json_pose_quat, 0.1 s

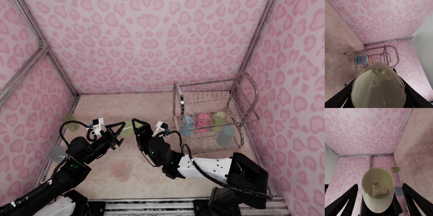R 272 45 265, 81 58 -4, -4 -1 -100, 93. L 267 98 269, 68 -73 5, -15 -7 99, 76. Camera -132 -77 875, 64 1 -76, -1 -100 -2
{"right": {"position": [0.272, 0.045, 0.265], "rotation": [0.619, -0.638, 0.335, -0.312], "gripper": 0.093}, "left": {"position": [0.267, 0.098, 0.269], "rotation": [0.653, 0.658, 0.202, 0.315], "gripper": 0.076}}

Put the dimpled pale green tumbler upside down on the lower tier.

{"right": {"position": [0.278, 0.055, 0.269], "rotation": [0.631, -0.632, 0.329, -0.307], "gripper": 0.094}, "left": {"rotation": [0.653, 0.658, 0.201, 0.316], "gripper": 0.036}}
